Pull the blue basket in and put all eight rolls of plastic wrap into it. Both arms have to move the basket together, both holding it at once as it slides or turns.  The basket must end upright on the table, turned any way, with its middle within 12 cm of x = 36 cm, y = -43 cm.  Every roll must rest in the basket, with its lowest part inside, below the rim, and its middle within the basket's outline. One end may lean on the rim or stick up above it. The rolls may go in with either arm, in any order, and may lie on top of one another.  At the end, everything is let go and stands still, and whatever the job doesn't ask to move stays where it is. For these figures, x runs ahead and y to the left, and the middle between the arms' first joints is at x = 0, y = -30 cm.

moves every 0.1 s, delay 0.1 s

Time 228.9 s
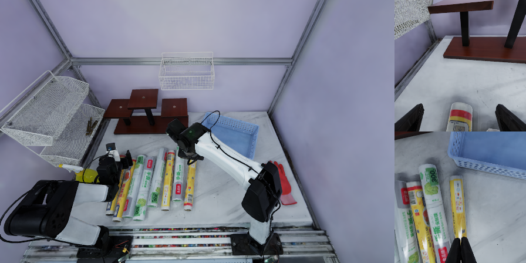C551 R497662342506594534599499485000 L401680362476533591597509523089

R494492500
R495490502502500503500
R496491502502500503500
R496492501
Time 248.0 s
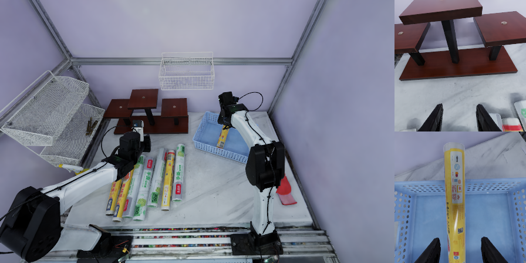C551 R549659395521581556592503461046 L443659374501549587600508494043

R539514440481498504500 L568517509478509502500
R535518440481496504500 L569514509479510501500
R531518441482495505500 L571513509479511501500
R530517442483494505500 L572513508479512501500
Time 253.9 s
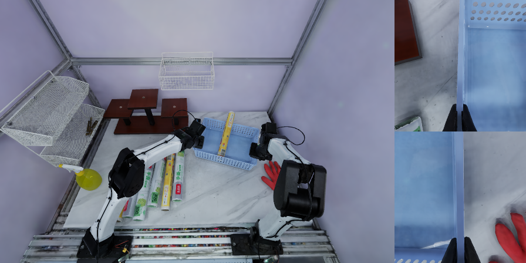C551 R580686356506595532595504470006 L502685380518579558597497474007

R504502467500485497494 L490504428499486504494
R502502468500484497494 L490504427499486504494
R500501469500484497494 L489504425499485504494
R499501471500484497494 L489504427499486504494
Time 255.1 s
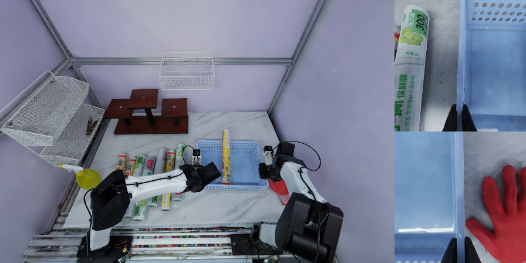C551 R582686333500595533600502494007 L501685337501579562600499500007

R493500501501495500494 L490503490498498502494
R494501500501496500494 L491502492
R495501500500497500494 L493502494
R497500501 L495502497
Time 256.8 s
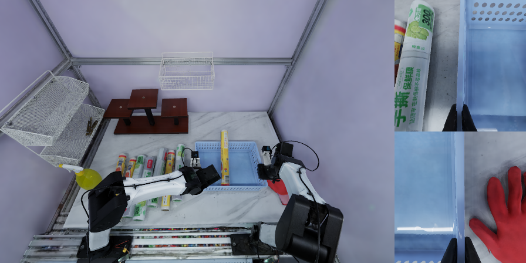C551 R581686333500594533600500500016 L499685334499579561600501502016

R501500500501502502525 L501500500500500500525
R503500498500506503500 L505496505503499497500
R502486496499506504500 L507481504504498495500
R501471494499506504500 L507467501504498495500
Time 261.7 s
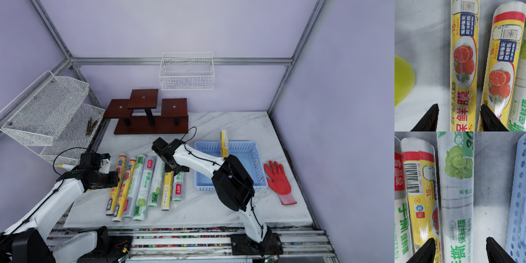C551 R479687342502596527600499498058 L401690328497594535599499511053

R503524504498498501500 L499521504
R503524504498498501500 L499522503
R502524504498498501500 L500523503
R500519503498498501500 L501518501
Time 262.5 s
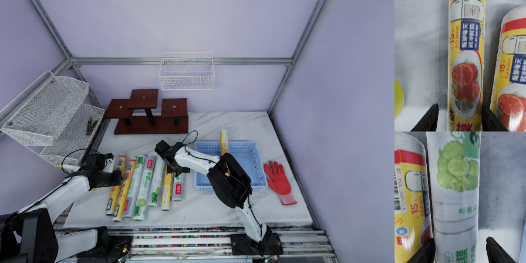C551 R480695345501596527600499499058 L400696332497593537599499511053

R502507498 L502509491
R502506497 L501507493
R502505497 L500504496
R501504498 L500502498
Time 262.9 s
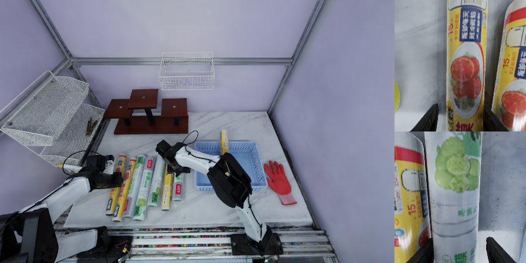C551 R480696344501597525600499500058 L401697330497593536599499511053

R501502499
hold
hold
hold
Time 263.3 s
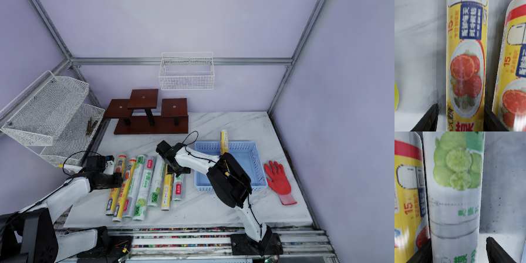C551 R480696344501597525600499500058 L401698330497593535599499511053

R500500500500501500460 L500500500500500500460
R500500500500501500460 L500500500500500500460
R501500500500501500460 L500500500500500500463
R502500500500501500460 L500500500500500500463
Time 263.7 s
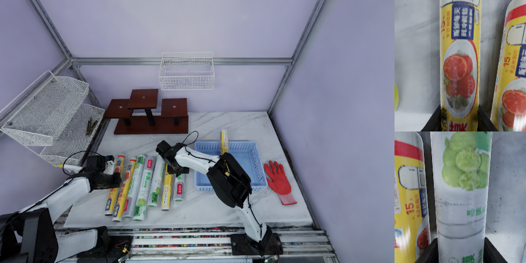C551 R480696344500597525600500500046 L401698330497593535599499511038

R501499500500501500460 L500500500500500500463
hold
R501488499 L500484500
R501477499 L500469500
R502458500501500500490 L512448503501501500490
R502440501503500501490 L524430508504501500490
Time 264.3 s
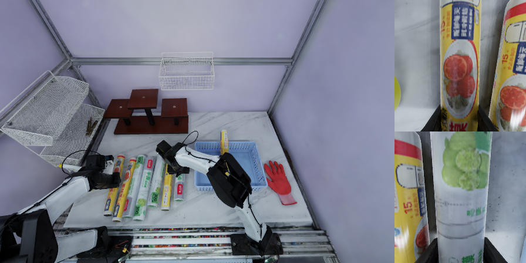C551 R481695343503597522600497500046 L401693330497594534599499510038

R507424506508500503490 L547436513506501499490
R513412509513500505490 L562452512505498498490
R530412511518500506490 L570470510503496498490
R543415515521500507490 L570476512503493498490
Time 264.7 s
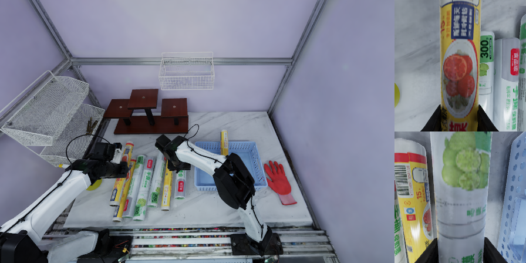C551 R484683343503597524600497500046 L419677335501591541600498501038

R556435518520499506490 L568474519506490498490
R562455520518499505490 L568471523508490498490
R561471523516497505490 L568468526510490497490
R557477523516496505490 L568468526510490497490
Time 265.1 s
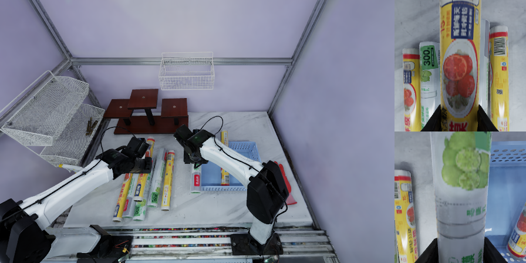C551 R508670346502594535600499496046 L448671340503590544600497498038

R553475525516495507490 L569470526510491497490
R549471526518493508490 L569472526510492498490
R549469527518493509490 L570477525510494497490
R549470526518492508490 L570482524511495497490
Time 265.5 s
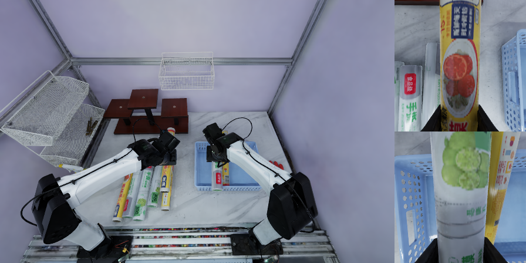C551 R528670349502592538600501494046 L472666346505587550600494499038

R549472527518491507490 L571486524511497496490
R550475527518491506490 L572488525511498496490
R548479526518491505490 L574489526511499495490
R545482526518490504490 L574489526512499495490
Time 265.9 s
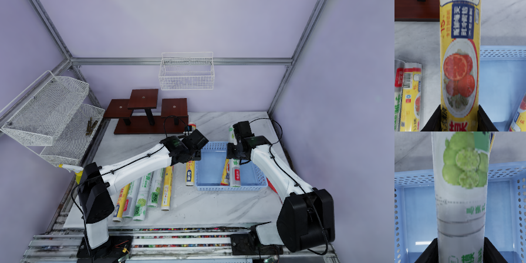C551 R551669353496589545599509493046 L502665354511581558599490495038

R529493523517490502490 L565498523511499495490
R513502519516490501490 L556506519510499496490
R497508514513491501490 L529519512507498498490
R492514509509493501490 L510526508505497499490
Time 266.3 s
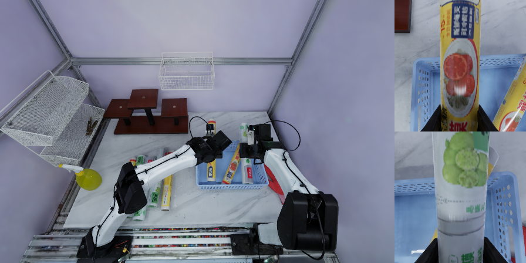C551 R560672357492583555599510499046 L523670359516576563599486491038

R493517504505496500490 L498523505505496498490
R495521499501497500490 L499515506505496496490
R495526495 L502503507506497494490
R496530492496498500490 L504498506506498494490
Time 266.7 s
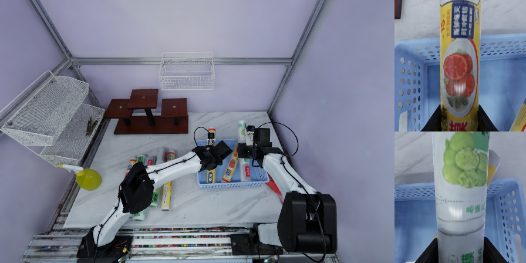C551 R560673360491578562599511502046 L521683358512577563599490492038

R495530489494498500490 L504492505505498494490
R495528487492498500490 L503487504504498495490
R495528485490498500490 L502487502502499496490
R496528484489498501490 L501487501502499497490
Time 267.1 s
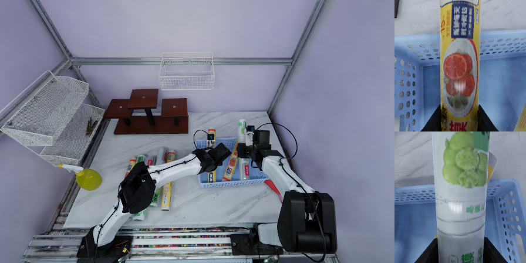C551 R560673362491574566599510503046 L521685359514575565599488493038

R496528483488498501490 L501487501502499497490
R495528483488498501490 L501487501502499497490
R495528483488498500490 L501488501502499497490
R496528483488498500490 L501488501502499497490
R496528483488498500490 L501489501502499497490
R495528483488498501490 L501489501502499498490
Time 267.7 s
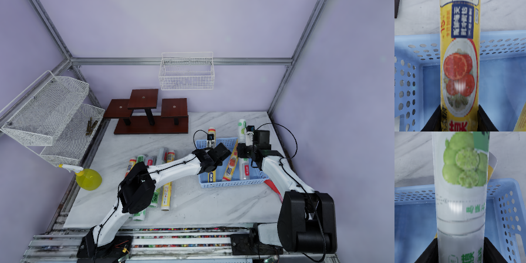C551 R560673362491574566599510503046 L521684359514574565599487493038

R495527483489498501490 L501490501
R495527483489498500490 L501492501
R496527483488498500490 L501495501
R495527482488498500490 L501497501
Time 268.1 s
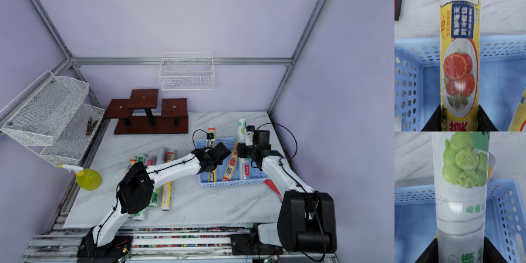C551 R560673363491574567599510503046 L522682359515574566599486494038

R495527482488498501490 L501497501
R495527482488498501490 L500497501
R495527482488498501490 L501497501
R495527482488498500490 L500498501
R495527483488498500490
R495527482488498500490
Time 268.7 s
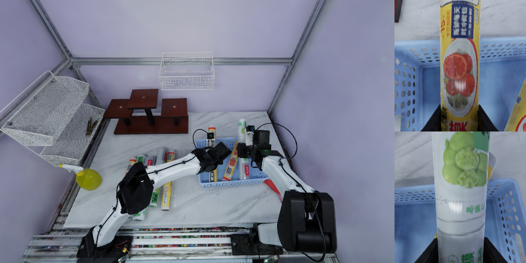C551 R560673363491574567599510503046 L522681359515573567599485494038

R496527482488498501490 L498502500
R495527482488498501490 L498502500
R495527482488498501490 L499502500
R495527482488498500490
R495527482488498500490
R495527482488498500490
R496527482488498501490
R500500500500500500490 L500500500
hold
R500502499
R499502498
R499502498
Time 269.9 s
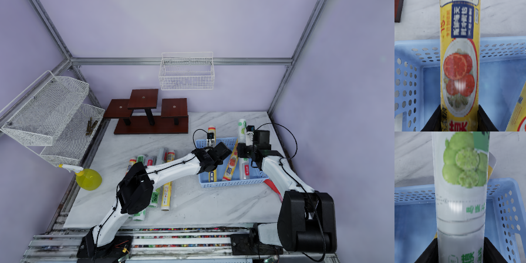C551 R560673363491574567599510502046 L522681359515573567599486494038

R499502498
R499502498
R499502498
R499502499
R499502499
R499502499
R498493503 L499498506500499500490
R498483507 L498495512500498500490
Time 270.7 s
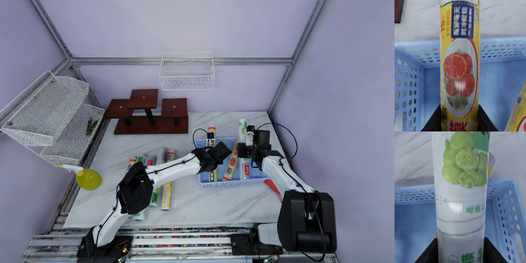C551 R560673363491574566600510502046 L522681359515573567599486494038

R497471510498499498490 L492495513500497499490
R496460513498497496490 L483504512499496501490
R495449514499495493490 L472515508497495503490
R493441515500493491490 L468515504497495502490
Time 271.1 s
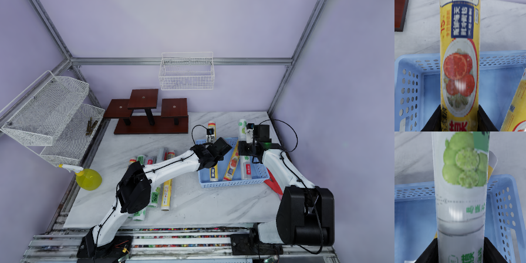C551 R561671362493581558600508501046 L521677362515572568599484496038

R494448514504494493490 L473511500499495500490
R496462511506496495490 L482505499501496497490
R498476507507498497490 L493500501502497496490
R498478509508498498490 L497499503502498496490
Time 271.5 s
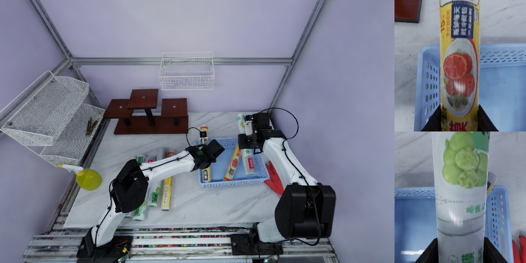C551 R560663363495586552600503505046 L512682361510574566599488500038

R497475514510498499490 L498499504502498497490
R496474516512498499490 L497500503501498498490
R496474516512498500490 L496500502
R497475515511499500490 L495501502
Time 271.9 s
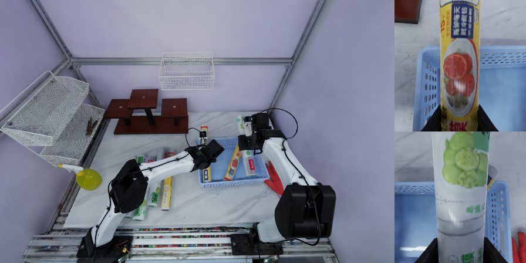C551 R559663363495585552600501507046 L513682362511574567599486500038

R499478512509500500490 L496500502
R500483508507500500490 L497499502
R500490503504500500490 L499498502
R500496499 L500498500
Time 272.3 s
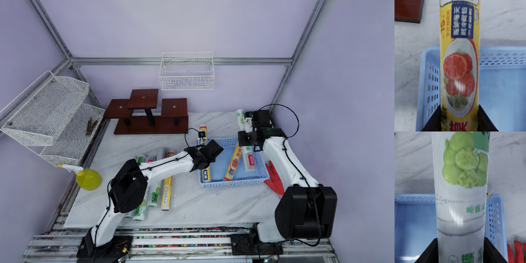C551 R559658367495581559600500507046 L512682362510573567599485501038

hold
R500502499
R500503499
R500503499
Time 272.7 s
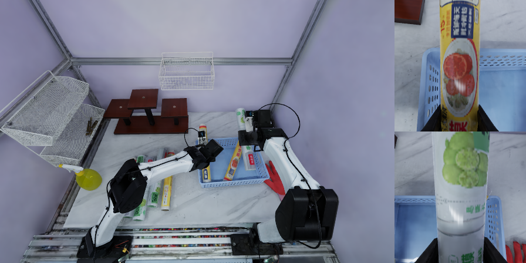C551 R559657367495580559600500507046 L512682363510573567599485501038

R500503499
R500502499
R500503499
R500502499
R500502499
R500502499
R500502499 L499495498500500500514
R500502499 L499488495500500500509
R500502499 L495471489500501500508
R500502499 L491458484499501501500
R485502498 L471455477495501503500
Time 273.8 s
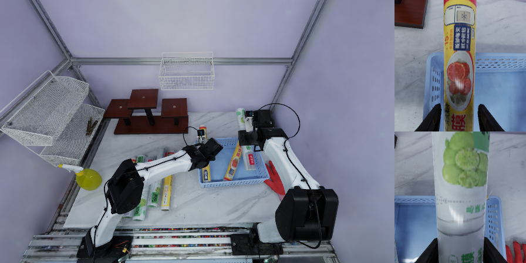C551 R559657367495580559600500507046 L511675362511572569599483502047

R470502497 L453458470492501504500
R448503496 L434474465489502506500
R437503495 L422491462486503507500
R436507496499504501490 L418508464484503508500
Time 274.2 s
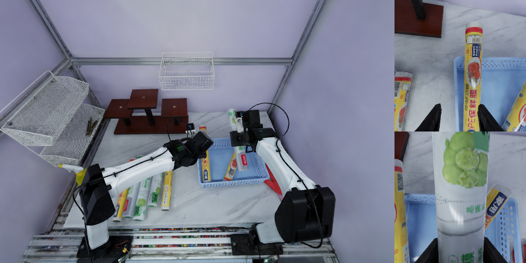C551 R543657365492580559599499514046 L493658353511574567598483503047

R440510498499507501490 L421516464483504509500
R462524502499509501490 L425519463482506508500
R480533504500510500490 L427519462482507508500
R496540504501509500490 L426518461483508507500
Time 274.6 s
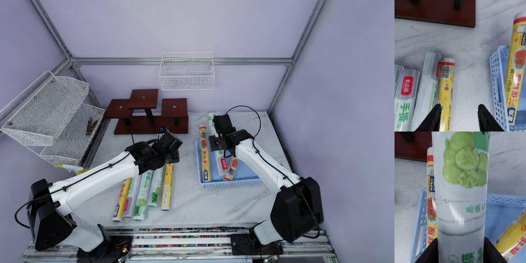C551 R525661362490581557599500516046 L469658345506580559599488506047

R506546504500508499490 L426517460482508507500
R506542505500506499490 L427517459482509507500
R504535506502505500490 L428517459481509507500
R502527508503504501490 L431518458481510506500
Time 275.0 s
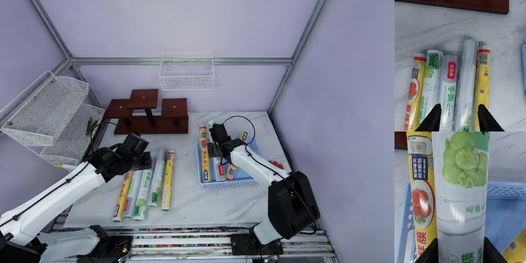C551 R525674361494582556599500511046 L441658336502586552599492509047

R502525507503504501490 L435518458480511506500
R502518507502504500490 L450517462482512504500
R503513506501504500490 L463517467483513503500
R503509504500503499490 L485516476485513501500
